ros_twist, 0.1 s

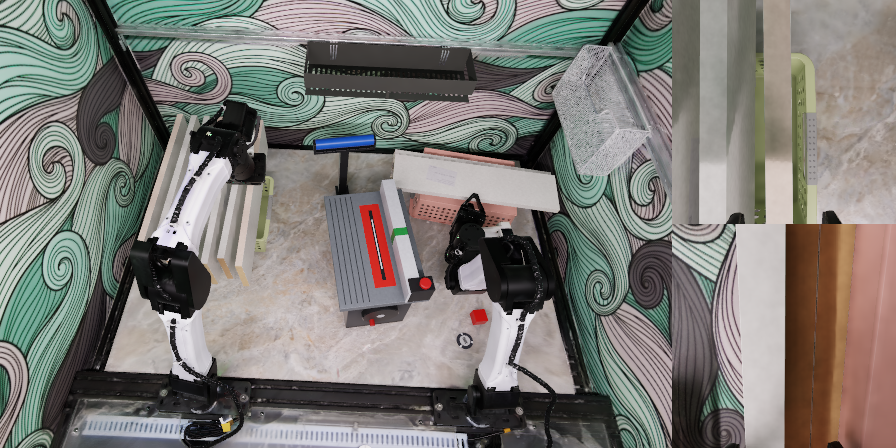R 495 -327 115, 95 -31 -3, -3 0 -100, 38. L 459 241 231, 42 1 -91, 3 -100 0, 34. Camera -122 28 1000, 51 0 -86, 4 -100 2

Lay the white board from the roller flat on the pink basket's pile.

right_twist: {linear: {x: -0.063, y: 0.003, z: -0.003}, angular: {x: 0.00, y: 0.00, z: 0.00}}
right_gripper: {position: 0.036}
left_twist: {linear: {x: 0.000, y: 0.000, z: 0.000}, angular: {x: 0.00, y: 0.00, z: 0.00}}
left_gripper: {position: 0.032}
